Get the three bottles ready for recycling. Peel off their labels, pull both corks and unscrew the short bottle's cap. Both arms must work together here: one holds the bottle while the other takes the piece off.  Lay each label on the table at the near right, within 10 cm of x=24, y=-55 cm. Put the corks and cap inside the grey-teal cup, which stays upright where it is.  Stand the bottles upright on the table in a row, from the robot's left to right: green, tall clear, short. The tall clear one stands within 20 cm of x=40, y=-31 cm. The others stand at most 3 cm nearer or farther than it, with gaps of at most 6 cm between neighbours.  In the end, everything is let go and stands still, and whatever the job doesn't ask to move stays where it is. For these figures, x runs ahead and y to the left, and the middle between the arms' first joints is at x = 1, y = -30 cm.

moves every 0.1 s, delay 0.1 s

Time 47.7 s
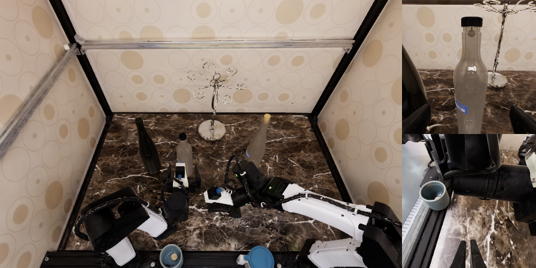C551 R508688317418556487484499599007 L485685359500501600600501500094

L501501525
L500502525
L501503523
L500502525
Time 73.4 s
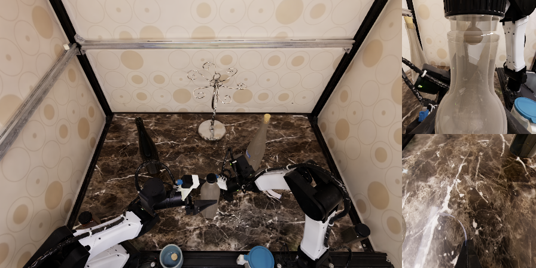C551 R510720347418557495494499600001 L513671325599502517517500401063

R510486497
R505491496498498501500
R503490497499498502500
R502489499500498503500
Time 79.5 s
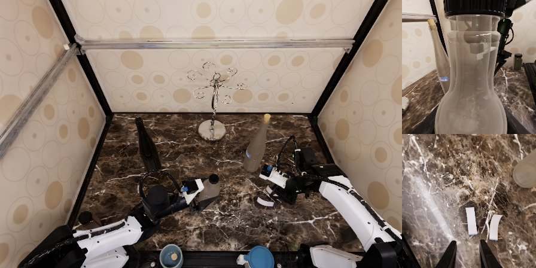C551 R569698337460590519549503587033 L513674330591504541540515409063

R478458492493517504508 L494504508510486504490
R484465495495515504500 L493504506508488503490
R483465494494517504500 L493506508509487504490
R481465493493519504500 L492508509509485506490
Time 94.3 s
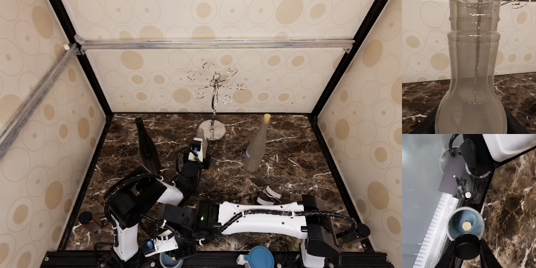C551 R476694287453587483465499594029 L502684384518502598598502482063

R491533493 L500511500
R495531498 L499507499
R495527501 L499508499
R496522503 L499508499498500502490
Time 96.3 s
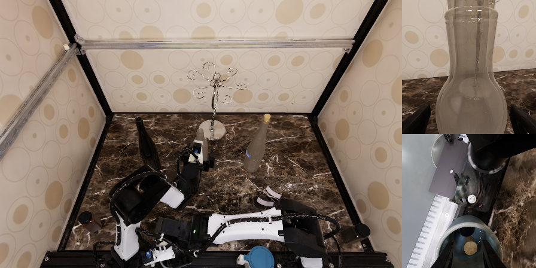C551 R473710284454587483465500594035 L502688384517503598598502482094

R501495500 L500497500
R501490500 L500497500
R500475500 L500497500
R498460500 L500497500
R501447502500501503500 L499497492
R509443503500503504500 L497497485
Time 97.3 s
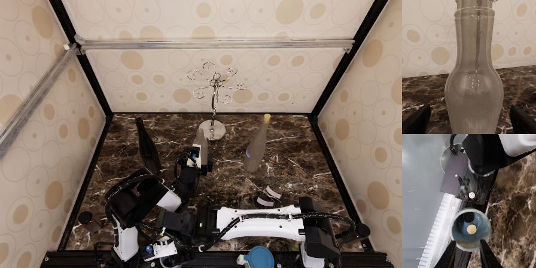C551 R478696285454587484468500595027 L500689378519505598598503481094

R539469511499513508485 L497493466502499498500
R537471514499515509485 L499492469502498498500
R536473514499515510492 L500493470502498498500
R536472514500515510500 L513495477502499498500
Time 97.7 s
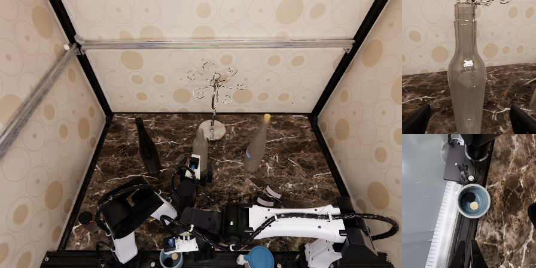C551 R492690286449586489480501598009 L500688367521504598598503479094

R535472514500515511500 L524497485502500498500
R535473514501516511500 L533498491501501498500
R536475514501516510500 L540500497500503499500
R536476514501515509500 L543503501500505500500
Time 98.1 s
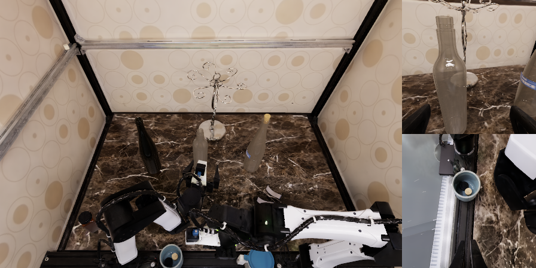C551 R505683289442581497494499600008 L508686361524501597597501476094

R537478515501515508500 L545506503499506501500
R529484512500512506500 L535510502498505503500
R530486511500512505500 L536511502498507503500
R532487511501512504500 L541511504498509503500
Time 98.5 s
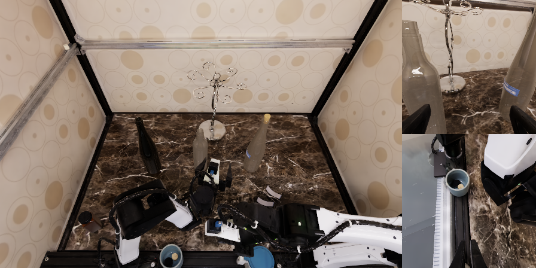C551 R515677292436576505506499600008 L520685362529499596596500471094

R538486512501514505500 L550511506498512503500
R531487511501511505500 L542512503498511503500
R525490510501510504500 L541512503497513503500
R519494508501508502500 L539513504497513503500
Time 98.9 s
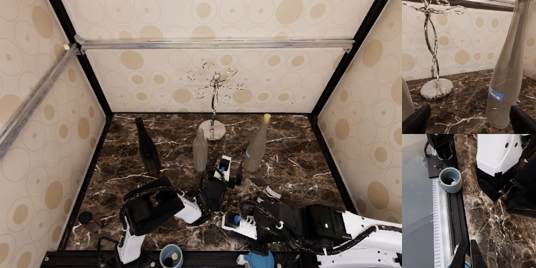C551 R525673294433573512516499599008 L531685364537499593593500463094

R517495507501507501500 L541513506497513502500
R516494506501506502500 L537513505497512502500
R513493506501505503500 L531514504497511502500
R509494505501504503500 L525514505497509502500
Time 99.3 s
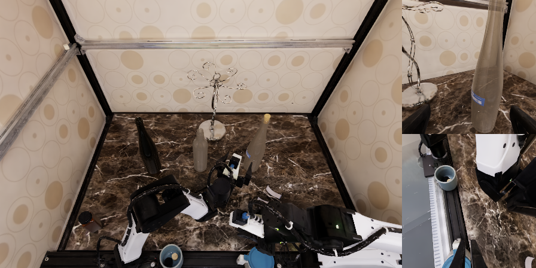C551 R530672295433573515521499598008 L542685365547500588588501453094

R506496504501503502500 L520513506498507502500
R503497503501503502500 L517513506498506501500
R503497503 L515512505497505501500
R502496503 L514511505497505501500
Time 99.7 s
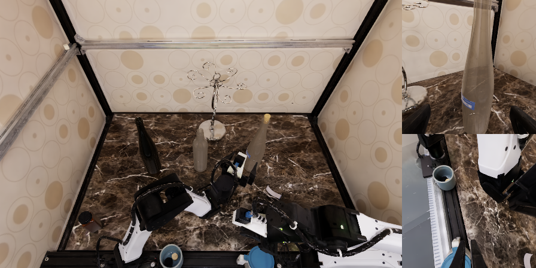C551 R531672295433573517523499597008 L547685367553500585585501447094

R502496503 L514510505498504501500
R501496502 L514511505498504501500
R501497502 L511513504497503501500
R500498501 L508513503497502501500
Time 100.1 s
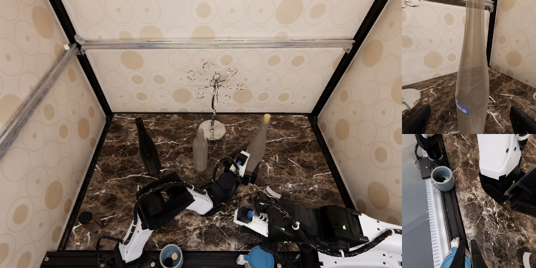C551 R532671296433572518525498597008 L550685367557500582582501443094

L505511503
L504510503
L504510503
L504510504
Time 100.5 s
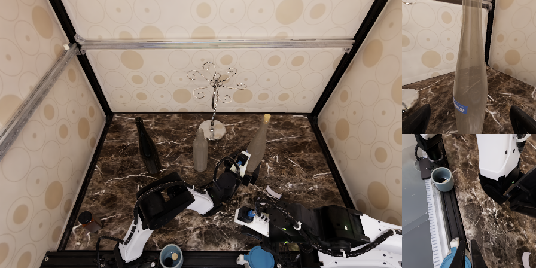C551 R532671296432571519525498597008 L550686367558501582582501442094

L503509503
L502506502
L501502500
hold
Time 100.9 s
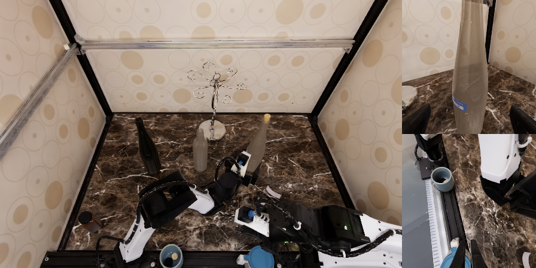C551 R532671296432571519525498597008 L551688368558503582582500442094

hold
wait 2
L509499512
L517498525
L516499524
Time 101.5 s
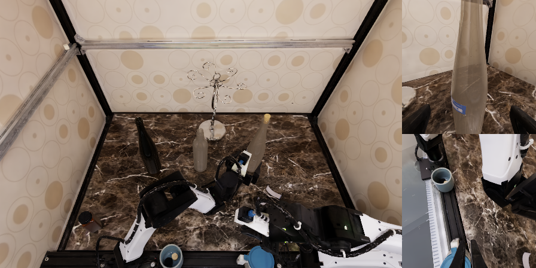C551 R532671296432571519525498597008 L553688370558502582582499442094

L513503524
L513506520499501503500
L516505520
L513505518
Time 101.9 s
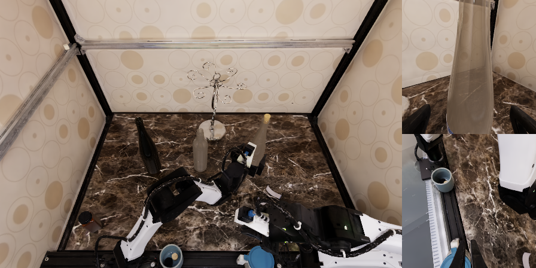C551 R532671296432571519525498597008 L558686378557500582582499443094

L510505515
L506505509
L505505508
L505505507
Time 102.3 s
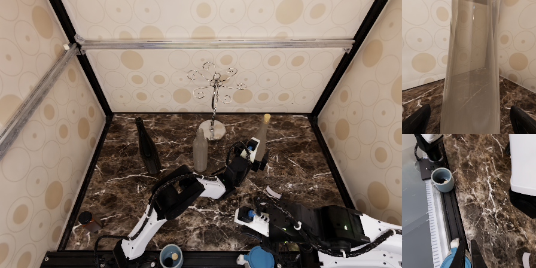C551 R532671296432571519525498597008 L562686383558501582582499442094

L505504508
L505504508
L504504508
L505504509
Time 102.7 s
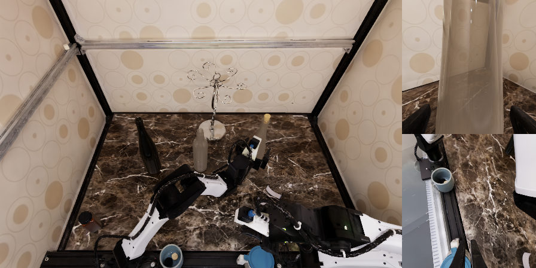C551 R532671296432571519525498597008 L564687385558501582582500442094

L503504506
L501504504
L500504502
L500503501
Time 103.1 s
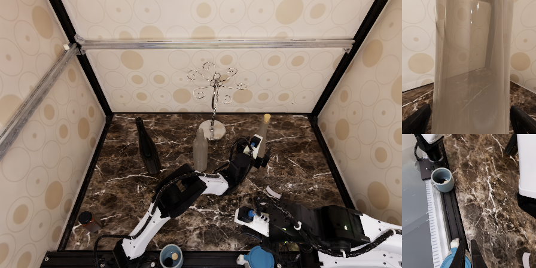C551 R532671296432571519525498597008 L565687387558502582582500442094

L500503501
L499502501
hold
hold
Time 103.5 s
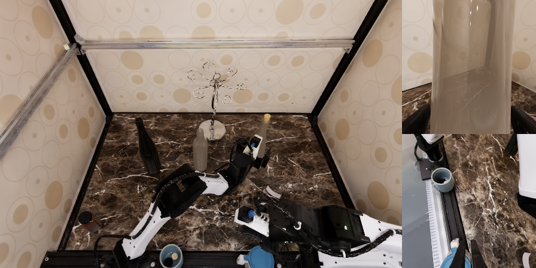C551 R532671296432571519525498597008 L565688387558503581581500442094

hold
hold
hold
L500500500500500500460
L500500500500500500460
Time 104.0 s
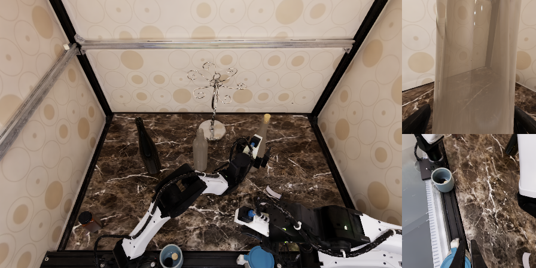C551 R532671296432571519525498597008 L565688387558503581582500442084

L500500500500500500460
L500500500500499500460
L500500500500499500460
L500500500500499500460
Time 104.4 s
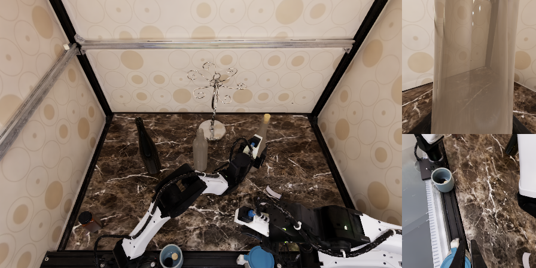C551 R532671296432571519525498597008 L565688387558503581581500442066

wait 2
L501492499501500498490
L501483500502500497490
L501468499504500495490
L501453499505500493490
L500451499505500493490
L495440492505501492490
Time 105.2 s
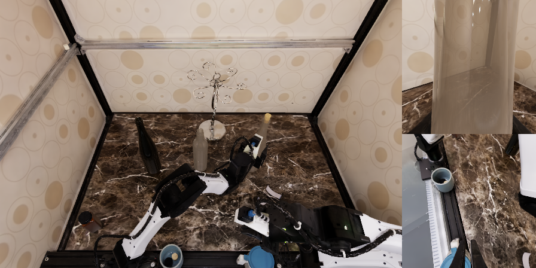C551 R532671296432571519525498597008 L565688387558504581581500442066

L489428484506501492490
L489429485506501491490
L490429489508501489490
R500502511500499502500 L484428483509506486490
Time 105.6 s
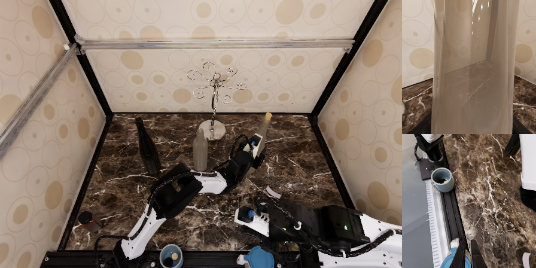C551 R532671296432571519525498597008 L563687386558511581581503442066

R500502511 L485428483510506485490
R499503508 L489428485511505485490
R498503497501496500500 L497427493512503483490
R498503496500496500500 L497428495512502483490
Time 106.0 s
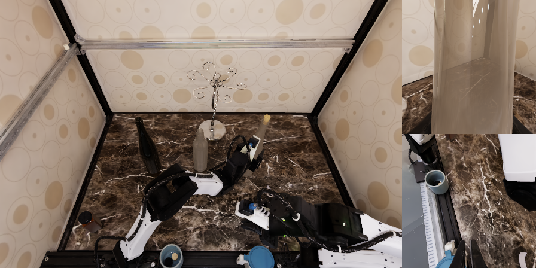C551 R532671300432570521528499596008 L560687382560513579579503439066

R499504497 L496428496512502483490
R499504497 L496428496512502483490
R500506509501498501500 L486427486511507483490
R500507525502499505500 L478433481510511484490
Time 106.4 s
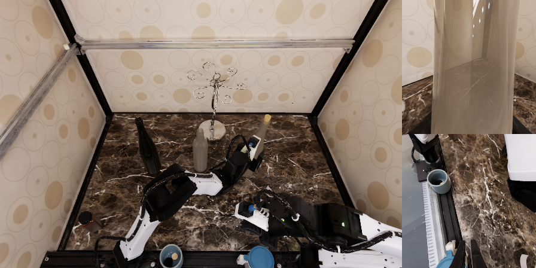C551 R532672300431570519525499597008 L560685381562512577578503437066

R501508538502499508500 L474444478509515486490
R499506540503496511500 L477457480507517488490
R494499523503492510500 L488468485506514490490
R492497521505490512500 L490475482505515491490
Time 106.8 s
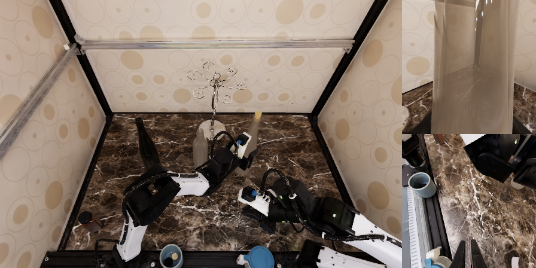C551 R535675313429566525532499595008 L551676377571507570570499429066

R491499524505490513500 L490474479506517491490
R495505536504493514500 L485472475506519491490
R494502525503493511500 L488466482507515490490
R492499525504491513500 L488463482508515489490
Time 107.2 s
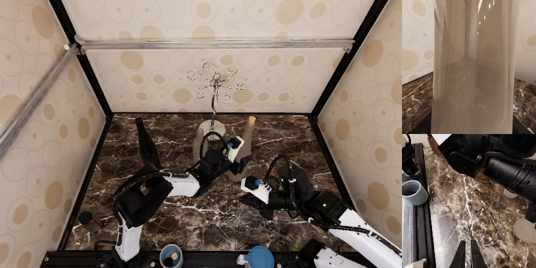C551 R536678323422558525530500595008 L546680372580511559560497420066

R492497528506491516500 L488464478508518489490
R495499537506493518500 L483469474508520491490
R495498525505493514500 L488471480507515492490
R494495524506493516500 L488472479508517492490
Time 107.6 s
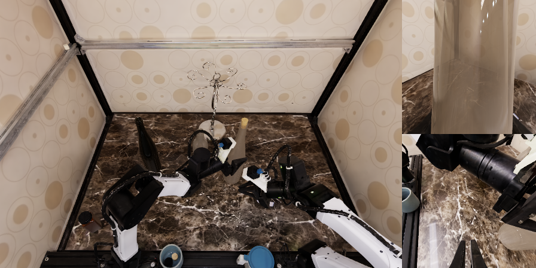C551 R536681334415548524528501596008 L541678368588509547548495412066

R495493529507493518500 L487474475508519492490
R497498534506494519500 L483477473507520493490
R498500538506494520500 L479479472507522494490
R497496535507494522500 L479478471507523494490
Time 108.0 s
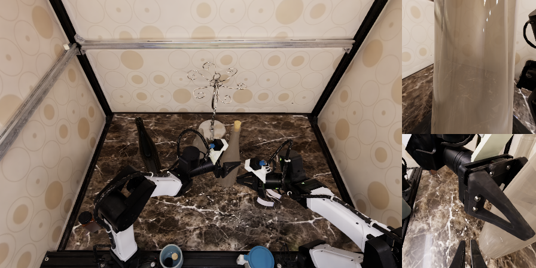C551 R536684344409534522524501597008 L535678363594508534534493406066

R497492532507495521500 L482480471507522494490
R496490527507495519500 L483483471507522495490
R495487523506495517500 L485486471507521496490
R495488520505496514500 L486488473506519496490
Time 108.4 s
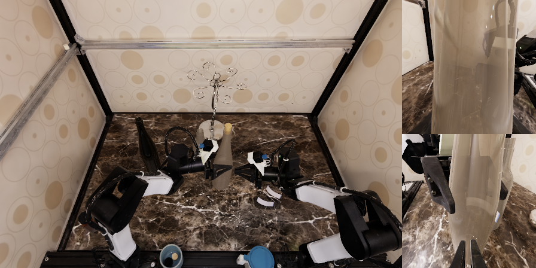C551 R535686355404516521521501598008 L528676358598505517517493402066

R496490517504497512500 L488490477506516497490
R497489514503498510500 L490491480506513497490
R497489512503499507500 L492492483505511498490
R495490511502500505500 L492493485505510498490
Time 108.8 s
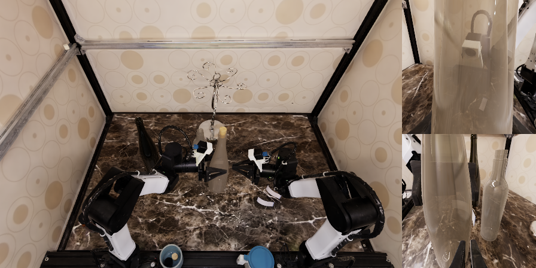C551 R534686359402505519519500598008 L524675353600503503504493400066

R494492511501500504500 L492495487505509498490
R492496511499500503500 L492496488504508499490
R492499510498500503500 L492497489504507499490
R493499507497500502500 L495498491503506499490
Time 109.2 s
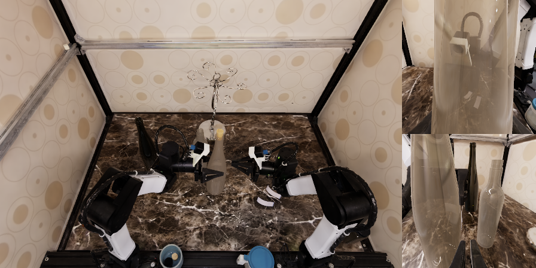C551 R533684361402501518518497598008 L522674351600502496496495400066

R495500506497501501500 L497499493503504499490
R497500506497501501500 L498500495502503499490
R497500506 L498500496
R497501506497501500500 L499500497
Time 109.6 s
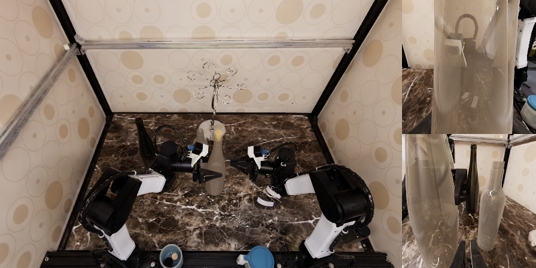C551 R532684361402500518518497598008 L521673349600502493493496400066

R497502506497501500500 L499501498
R498503505497501500500
R499504503496501500500
R500503502
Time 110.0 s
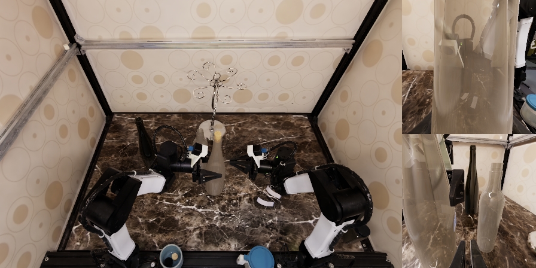C551 R532683362402499518518498598008 L521673349600501492492497400066

hold
hold
hold
hold
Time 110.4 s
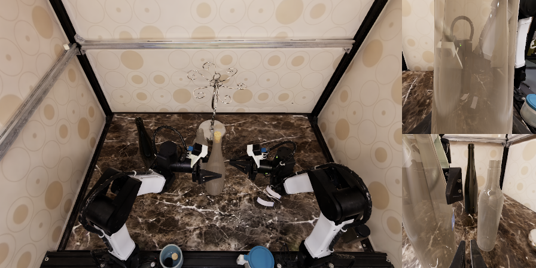C551 R532684363402500518518500598008 L521672349600501491492498400066

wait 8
R496498494
R493497488499499499500
R491496485
R492494483498500499500
R493494488
R494497493
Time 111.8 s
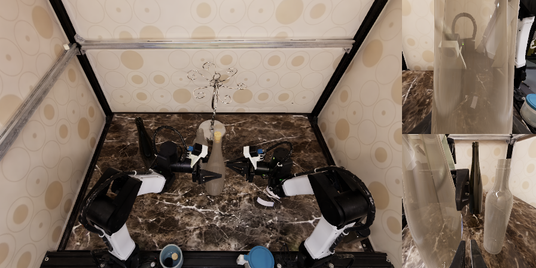C551 R528683359401501516516502599008 L521673349600501491492497400066

R494499497
R493499499
R491498500
R490498501
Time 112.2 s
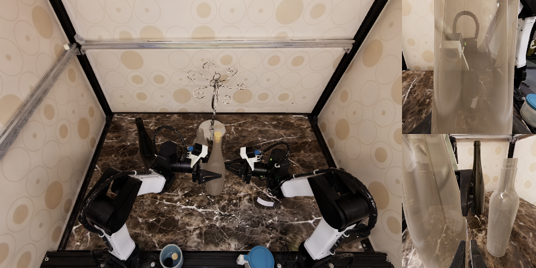C551 R525683358401502516516503599008 L521673349600501491492497400065

R490498503
R489498504
R491500502501499500500
R493500500
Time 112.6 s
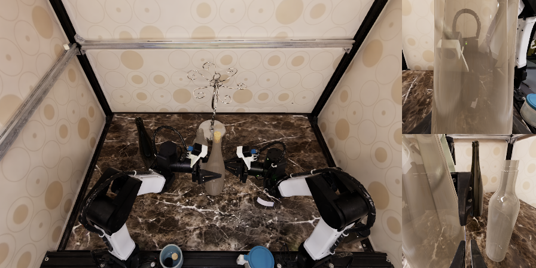C551 R522683360402501518519502598008 L521673349600501492492497400065

R496501498
R497501497
R498500497501498500492
R498500497501498500492
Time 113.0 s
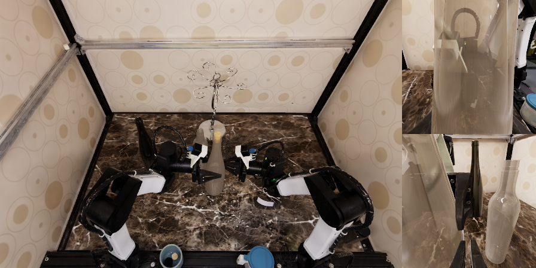C551 R521683360402501518518502598004 L521673349600501492492497400065

R499500498
R499500498
R499500498
R498501502
R498502505
R497503511501498500500
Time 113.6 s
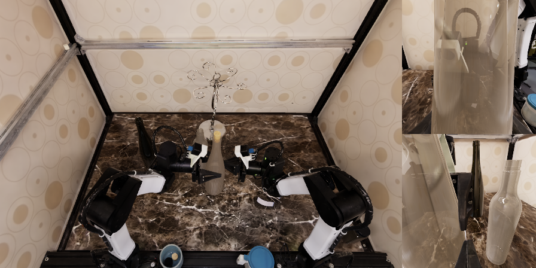C551 R521683360401501517517502599001 L521673349600501493493497400065

R497505516 L501499498
R498505519502499499500 L501498498
R500504518 L501498498
R502502516 L500498499
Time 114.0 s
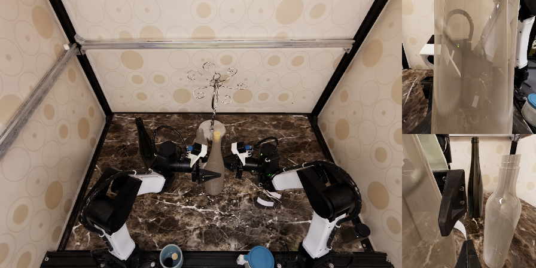C551 R518685365401502514514502599001 L520673350600501493493497400065

R503502511 L500498499
R504503510 L500498499
R505503511501501500500 L500498499
R505502513
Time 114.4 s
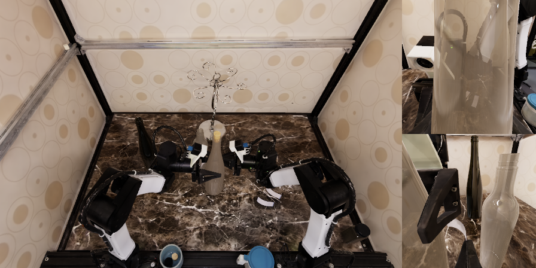C551 R517685367401502513513501599000 L521673349600501493493497400065

R505502514
R505501513
R505500511502501500500
R506500508
